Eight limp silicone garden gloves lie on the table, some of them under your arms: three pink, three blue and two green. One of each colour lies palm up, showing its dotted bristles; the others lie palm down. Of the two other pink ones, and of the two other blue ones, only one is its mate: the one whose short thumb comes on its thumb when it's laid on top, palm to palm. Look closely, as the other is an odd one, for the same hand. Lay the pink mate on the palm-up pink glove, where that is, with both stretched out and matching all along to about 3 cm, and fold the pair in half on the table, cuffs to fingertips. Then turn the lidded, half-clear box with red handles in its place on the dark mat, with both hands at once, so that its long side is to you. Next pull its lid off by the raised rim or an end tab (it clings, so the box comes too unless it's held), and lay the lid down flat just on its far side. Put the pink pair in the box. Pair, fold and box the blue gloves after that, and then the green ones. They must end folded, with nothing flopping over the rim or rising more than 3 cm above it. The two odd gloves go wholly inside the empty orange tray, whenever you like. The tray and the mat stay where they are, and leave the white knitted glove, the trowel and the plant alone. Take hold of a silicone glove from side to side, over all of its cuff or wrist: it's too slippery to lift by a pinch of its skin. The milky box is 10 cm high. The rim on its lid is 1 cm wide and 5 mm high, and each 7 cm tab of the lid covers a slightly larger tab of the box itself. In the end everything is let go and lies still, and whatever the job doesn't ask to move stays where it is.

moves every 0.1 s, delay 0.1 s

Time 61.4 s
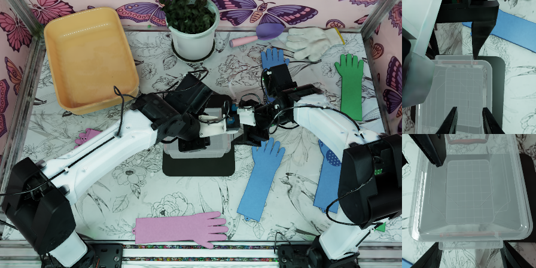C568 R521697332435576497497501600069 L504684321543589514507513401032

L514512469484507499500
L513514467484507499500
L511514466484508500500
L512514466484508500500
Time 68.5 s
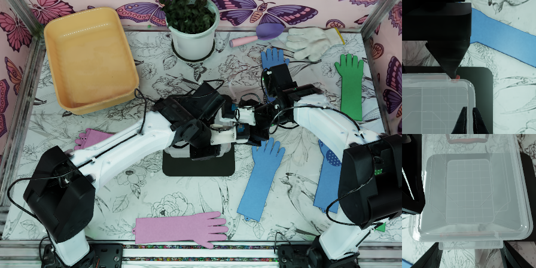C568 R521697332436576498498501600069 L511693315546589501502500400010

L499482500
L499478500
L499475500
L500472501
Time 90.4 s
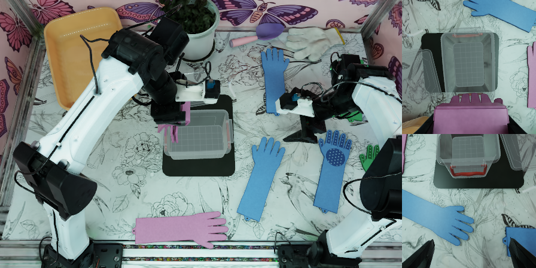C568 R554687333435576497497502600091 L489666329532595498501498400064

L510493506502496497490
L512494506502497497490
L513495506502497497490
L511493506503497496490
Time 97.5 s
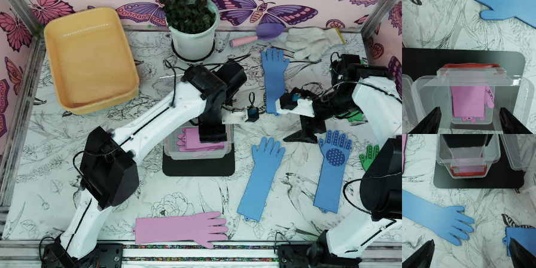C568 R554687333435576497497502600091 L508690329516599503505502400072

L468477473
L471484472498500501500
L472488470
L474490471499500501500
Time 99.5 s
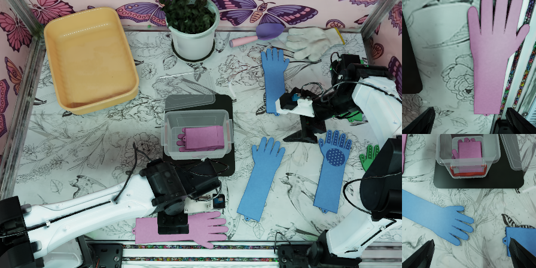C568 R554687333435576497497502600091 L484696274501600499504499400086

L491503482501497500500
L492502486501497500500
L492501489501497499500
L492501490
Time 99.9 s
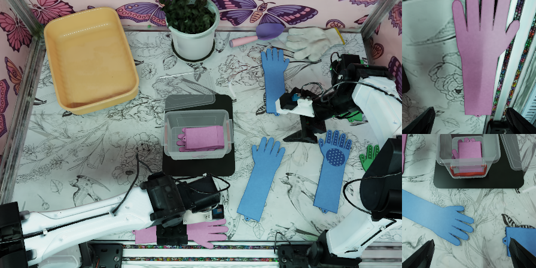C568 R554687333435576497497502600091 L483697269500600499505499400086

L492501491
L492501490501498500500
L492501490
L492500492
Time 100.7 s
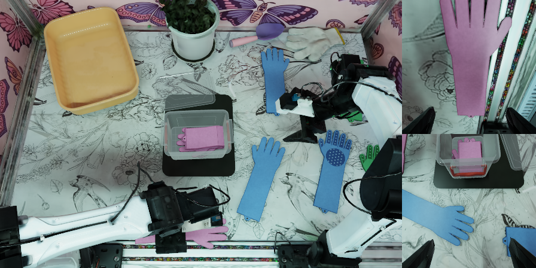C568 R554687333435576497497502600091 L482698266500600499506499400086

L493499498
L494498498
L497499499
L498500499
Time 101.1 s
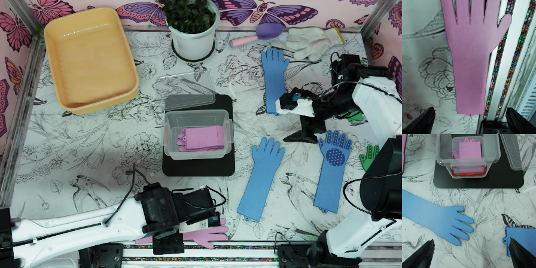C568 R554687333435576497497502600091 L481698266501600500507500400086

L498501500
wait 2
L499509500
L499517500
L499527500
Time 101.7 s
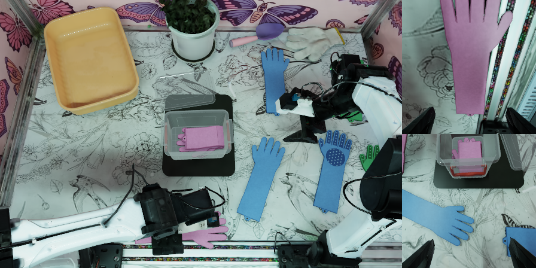C568 R554687333435576497497502600091 L480699265500600500507500400086

L502530501
L505529502
L508525503
L509521503
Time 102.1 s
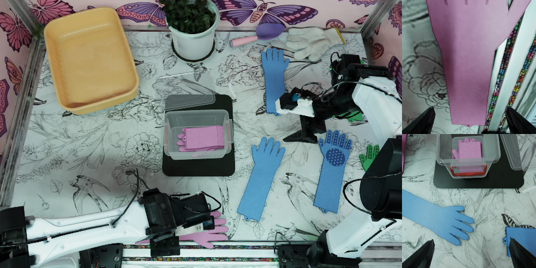C568 R554687333435576497497502600091 L478708265498600499507499400086

L508518503
L507515503
L506513502
L505512502
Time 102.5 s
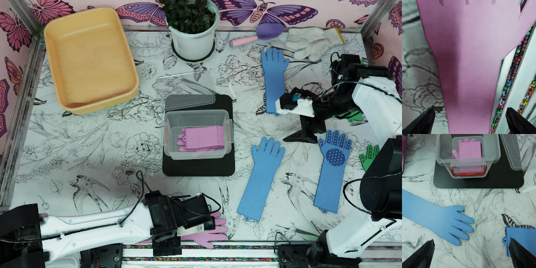C568 R554687333435576497497502600091 L479712265500600500507500400086

L504513502
L503513502
L503511501
L502508501
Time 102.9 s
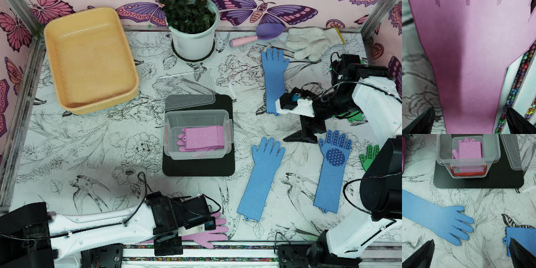C568 R554687333435576497497502600091 L479715265500600500507500400086

L502506501
L501506501
L501506501
L501506501
L501506501
L501506501
L501506501
L501506501
L501506501
L501506501
L501506501
L501506501
L501504501
L501502501
L501502501500501501464
L501502501500501501464
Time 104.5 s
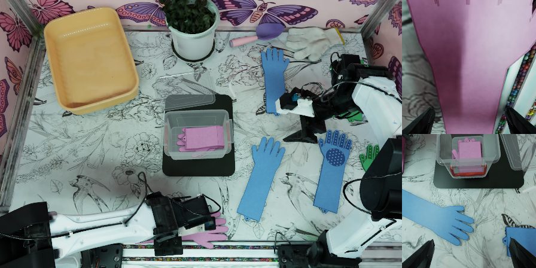C568 R554687333435576497497502600091 L479715265501600500507500400070

L502502501500501500481
L502502502500501500488
L502502502500501500488
L502502502500501500488
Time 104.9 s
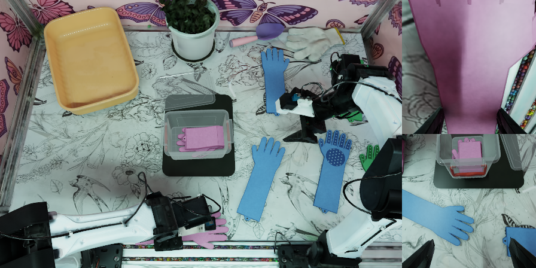C568 R554687333435576497497502600091 L479715265501600499507499400064

L502497501
L502491501
L502476501
L502460501
L502441501
L500429500
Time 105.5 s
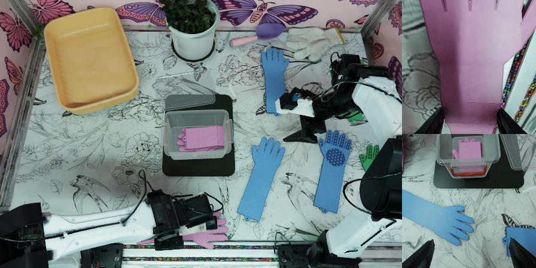C568 R554687333435576497497502600091 L480709266500600500507500400064

L493428502500498501490
L484432504499496502490
L475444512498492502490
L469453521498487500490
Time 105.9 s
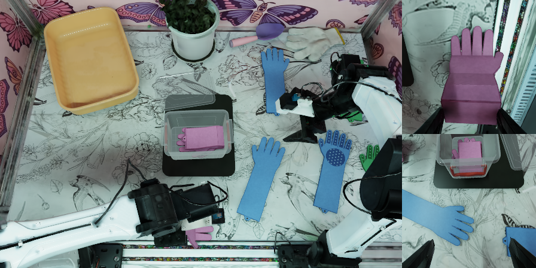C568 R554687333435576497497502600091 L483686268505600502509501400064

L467464528498484498490
L469472529498484495490
L477478524499487494490
L481479525499487492490
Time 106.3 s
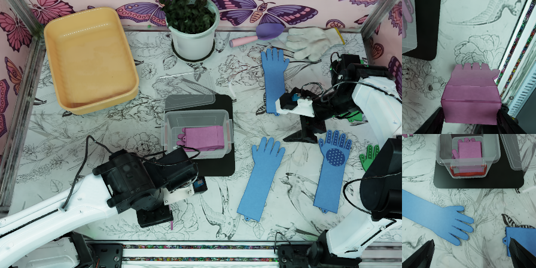C568 R554687333435576497497502600091 L473679279505600503527501404064

L484478527500487491490
L486479527501487490490
L486478527502487490490
L486477528503487489490
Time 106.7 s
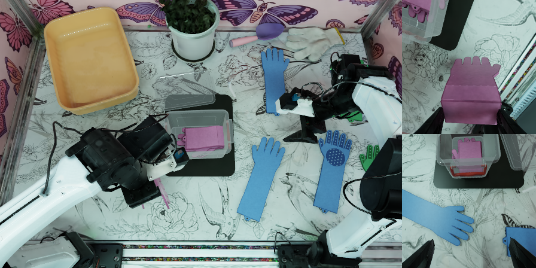C568 R554687333435576497497502600091 L465676289509599505545500410064

L488477527503488489490
L487477529504487489490
L487477531504487489490
L489478529504488490490
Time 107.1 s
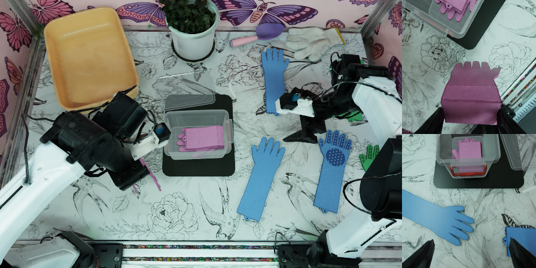C568 R554687333435576497497502600091 L460672298514599508557499418064

L489479531505487490490
L489480533505486490490
L490481532505487490490
L490479536507486490490
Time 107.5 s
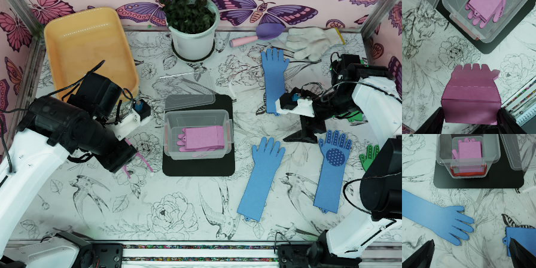C568 R554687333435576497497502600091 L453668307517598514570498429064

L490479538508485489490
L491479536508486490490
L490478539509484490490
L489477542509483490490
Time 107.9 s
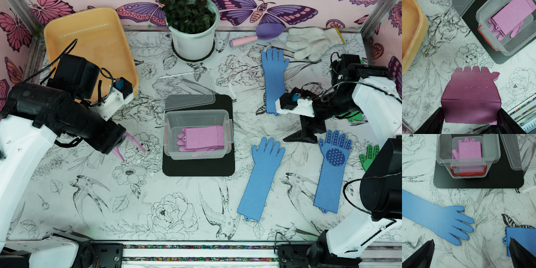C568 R554687333435576497497502600091 L447665318519596521581497441064

L490478539509484491490
L488477541510484491490
L487476542511483491490
L488476540511484492490
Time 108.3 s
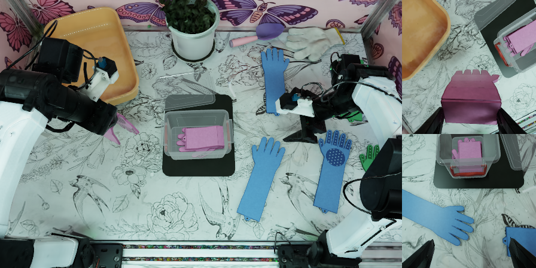C568 R554687333435576497497502600091 L442662327519594528589496454064

L487476542512483492490
L486475544512482492490
L485476542512483493490
L484476545513482494490
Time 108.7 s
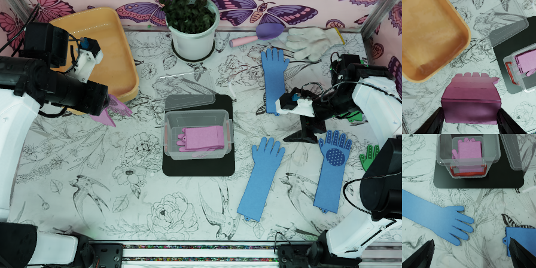C568 R554687333435576497497502600091 L437659337517592536595494469064

L484476547513481495490
L486477544513483496490
L486479548514481496490
L486480550514480497490
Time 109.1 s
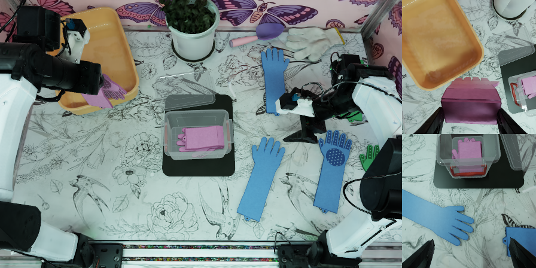C568 R554687333435576497497502600091 L433657349513589544599493486064

L487480548514481497490
L488481552515480498490
L489481553516479498490
L490480550516481498490
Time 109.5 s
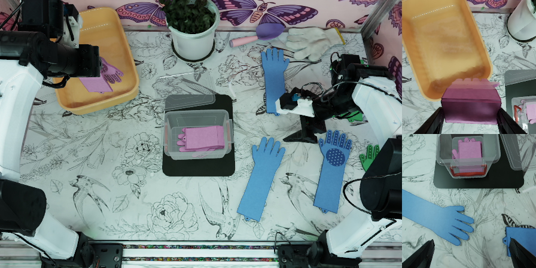C568 R554687333435576497497502600091 L430657359506586550600493501064

L490481552516480499490
L491481553516480499490
L494480548515483499490
L494491545512484499490
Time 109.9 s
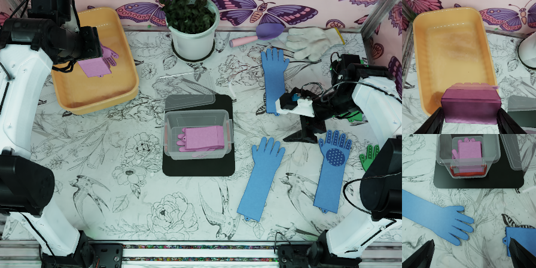C568 R554687333435576497497502600091 L427658374494582557598493520064

L492500543510484499490
L493497534509488499490
L495507527506491499490
L496512522503494498490
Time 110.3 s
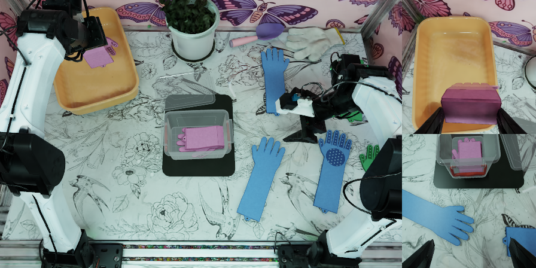C568 R554687333435576497497502600091 L425663381488582556595493530064

L496512522503496498490
L496519523501497498490
L496524521500498498490
L497523521501499497490
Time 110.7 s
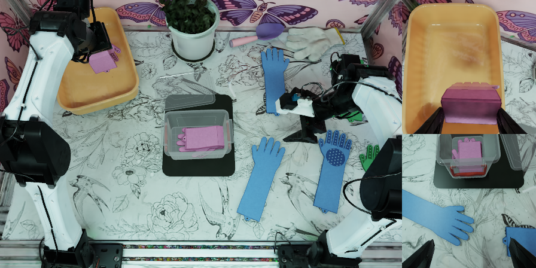C568 R554687333435576497497502600091 L425675385487586549594495533064

L495524523502499498490
L493525526504499498490
L492520527505499498490
L491522529507499499490
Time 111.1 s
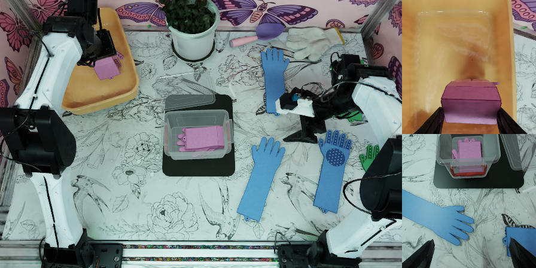C568 R554687333435576497497502600091 L424685387487588546594496533064

L490526531507499500490
L491521529507500501490
L490524529507500502490
L490525527506500502490
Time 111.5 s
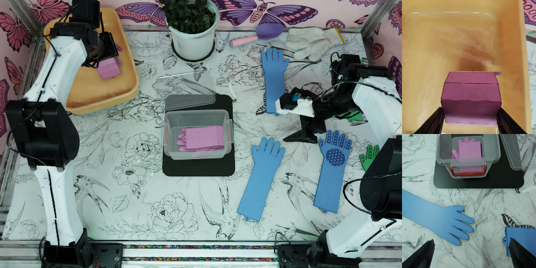C568 R554687333435576497497502600091 L423694393487587548594496534064

L490525526506500503490
L490516521506499502490
L490510520506499502490
L489506519506499502490
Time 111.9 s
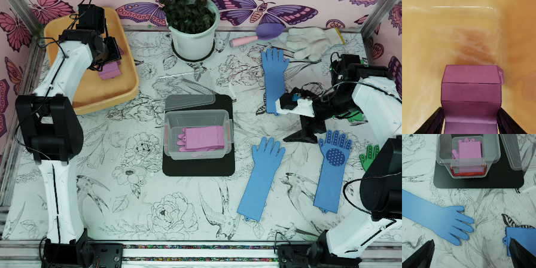C568 R554687333435576497497502600091 L422703398486586549594496533064

L489507519506499503490
L489507518505499502490
L489505516505499502490
L489501515505499502490
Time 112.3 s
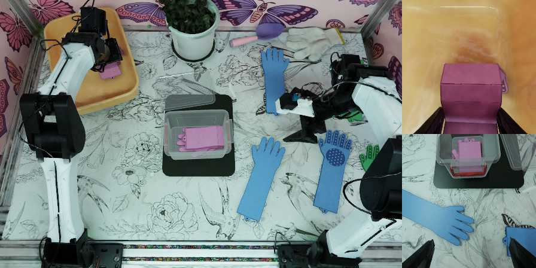C568 R554687333435576497497502600091 L421707401486585550595497532064

L489500514505498502490
L490501514505498502490
L489502515505498502490
L490501514505498502490
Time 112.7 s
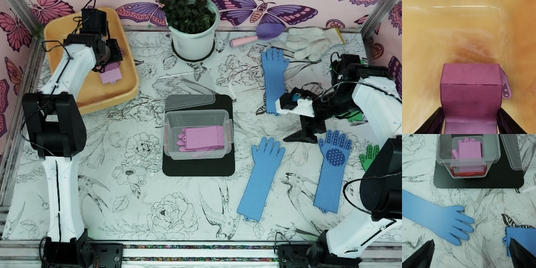C568 R554687333435576497497502600091 L421710402485585550595498532064

L490498513505499501490
L491495511505499501490
L491494511505499501524
L491494510504498501524
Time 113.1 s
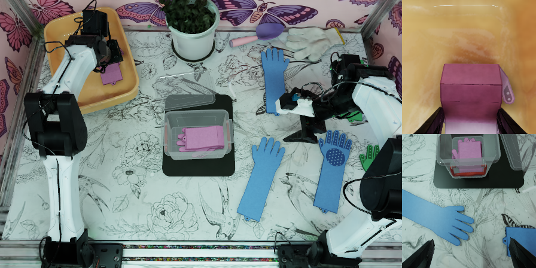C568 R554687333435576497497502600091 L421710403484585551595498532070

L491494509504498501517
L493495508504499501500
L496498505
L499500503
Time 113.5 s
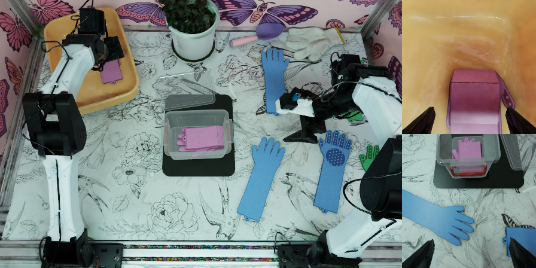C568 R554687333435576497497502600091 L418709404483583554594497534086

hold
L501502499
L501502499
L501502499
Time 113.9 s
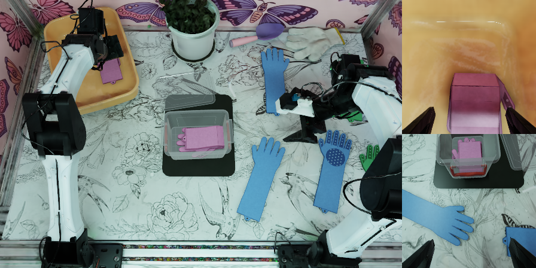C568 R554687333435576497497502600091 L418708405483582555594497533086

L501502498
L501502498
L501502498
L501502498
L501502498
L501502498
L501502499
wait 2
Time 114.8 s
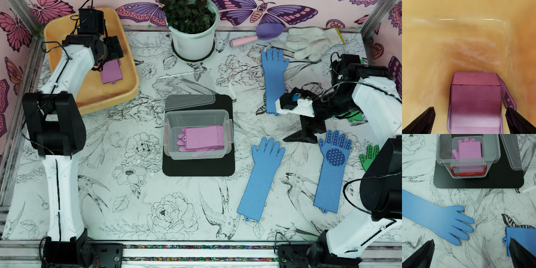C568 R554687333435576497497502600091 L418709405483582554594498533086

hold
R499500498500502499495 L501495498
R498501496500504498495 L502491495
R496502491500509497500 L504480489
R496499489501514495500 L505466485500499501500
R494496488502518493500 L505447480
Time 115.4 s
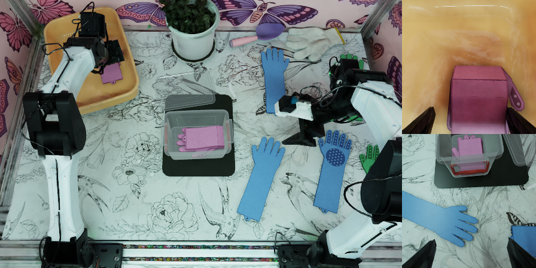C568 R554689330436577498502505600087 L418713402483584551594499533086

R492496490503521492500 L506433476503499501500
R494498495503518493500 L507439478503499500500
R496500497502519493500 L506450473501499499500
R497501498501520493500 L504465463497499499500
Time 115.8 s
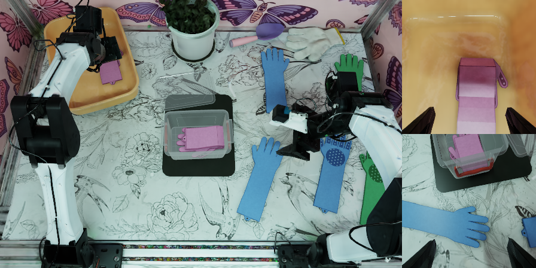C568 R552688324442581507518505598087 L419699397482583552594500533086

R496502496501519493500 L504475457494499498500
R496500495501519493500 L504474456495499498500
R497499497502519494500 L505470456496499497500
R497500496501520494500 L505471452496499497500
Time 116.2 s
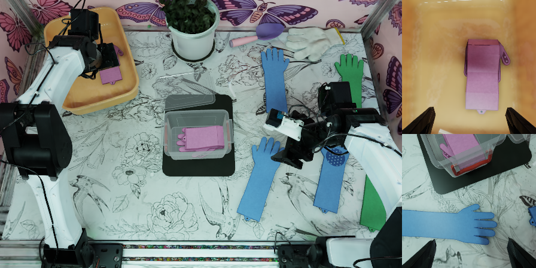C568 R550690319450585515536505593087 L420695383482587545594502533086

R498499500502516495500 L505474464498499497500
R498498500502516495500 L506476463497499496500
R498499499502517495500 L506478461496499495500
R497500495501518495500 L507480452494500495500
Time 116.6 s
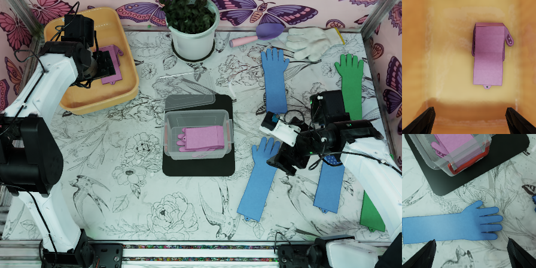C568 R549691316456588518547505588087 L420691373482589542594503534086

R499498498502515496500 L507479461496500495500
R499498500502516496500 L507478460496500495506
R498499499502517496500 L507480458495500495506
R496500496501518495500 L507482449493500495500
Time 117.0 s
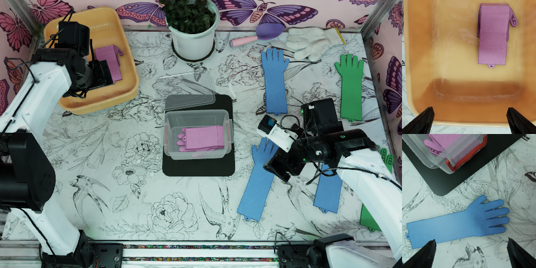C568 R548691312463590521559505581087 L420688362484591537594502534090

R498498499502515496500 L507483458495499495500
R499498499502516497500 L506482458495499495500
R500499497501518496500 L507483455494499495500
R498499493501519496500 L507484448493499495500
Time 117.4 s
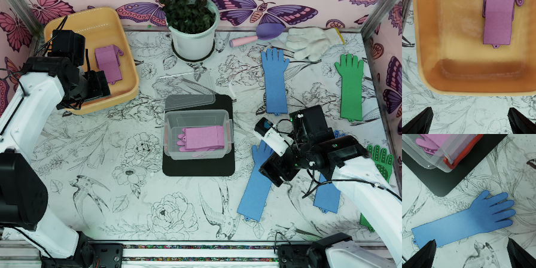C568 R546692309469592523569505573087 L421685351486593533594502534091

R499498496501516497500 L506485456494499495500
R500499496501516497500 L507484456494500495500
R500500495500517497500 L507486453493500495500
R497501492500518497500 L507487445491500495500
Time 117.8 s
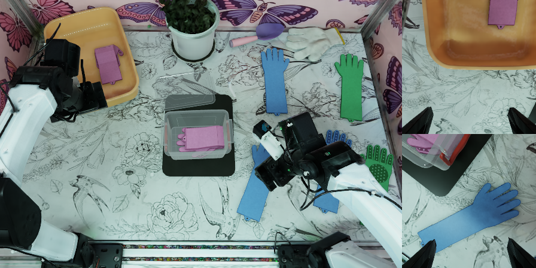C568 R545693305477594524579504562087 L421681338488596527594502534091

R499499494501516497500 L506487454493499495500
R499499493500519497500 L506487454493499495500
R498500491499522497500 L506488451492499495500
R498499492499519497500 L505490454492499496500
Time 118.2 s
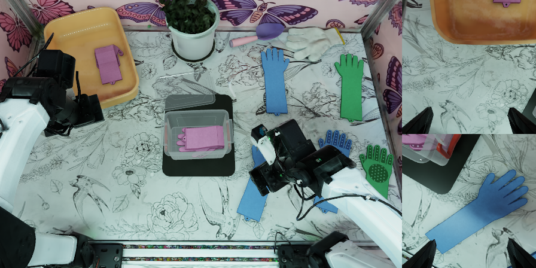C568 R543693301482596522586504552087 L422679328490597523594501533091

R497500491499522497500 L505490460493499496500
R496500489498525497500 L505491465494499496500
R493500487497528497500 L505495473495499496500
R493499486496530497500 L504495479496499497500
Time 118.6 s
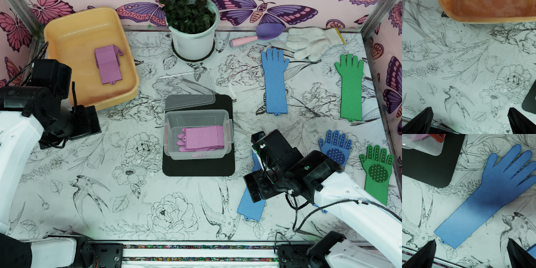C568 R541695293491598517594503533087 L422677319492598518594502533091

R493498487497532498500 L504496484497499497500
R493499487497532499500 L504496487498499497500
R492499486496532499500 L504496488498499497500
R492499485496531500500 L504495488498499497500
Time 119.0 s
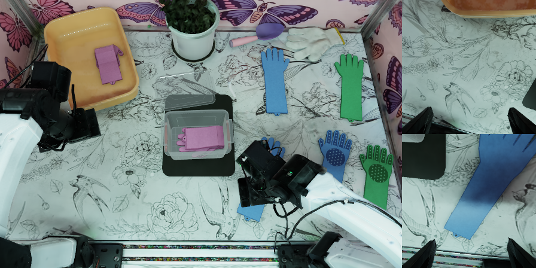C568 R539696287497599511600502509087 L422677318493598517594501533091

R493498492499523500500 L503496490
R492498492499521501500 L502497493
R492498492498520502500 L501499496
R491498491498519502500
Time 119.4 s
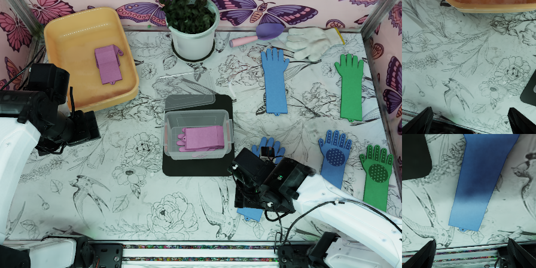C568 R537697282501600506599500487087 L423675315495599516594500534091

R492497495499514502500
R493498496500512502500
R493498497500511502500
R492498496500511502500
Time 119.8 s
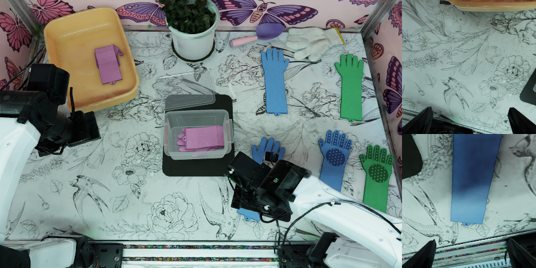C568 R536698279500600502596500473087 L423675315495599516594499534091

R493499495500510501500
R494499496500509501500
R494499496500509501500
R496499499501507501500
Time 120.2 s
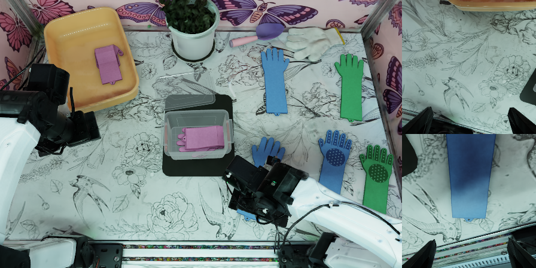C568 R534698276499600500593501464087 L423675315495599516594499534091

R497499500501504500500
R498499502
R498499502
R498498502
